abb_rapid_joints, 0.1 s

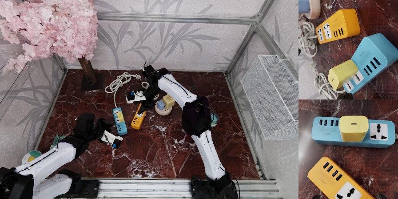R joints 32 140 130 -73 -36 -79, 374 43 109, -23 55 -81, 92 39 0, 57. L joints -17 63 20 5 18 104, 272 162 97, 61 -52 -60, -45 39 -80, 0. Camera -94 1 854, 57 -2 -82, 0 -100 2
T_ROB_R: MoveAbsJ [31.7,140.4,130.2,-73.0,-35.7,-79.1], vmax, fine, tool0;
T_ROB_R: g_MoveTo 56.6;
T_ROB_L: MoveAbsJ [-17.3,63.4,19.8,4.9,18.2,104.4], vmax, fine, tool0;
T_ROB_L: g_MoveTo 0.0;

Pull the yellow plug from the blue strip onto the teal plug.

T_ROB_R: MoveAbsJ [33.2,143.4,132.5,-69.5,-43.5,-76.5], vmax, fine, tool0;
T_ROB_R: g_MoveTo 57.3;
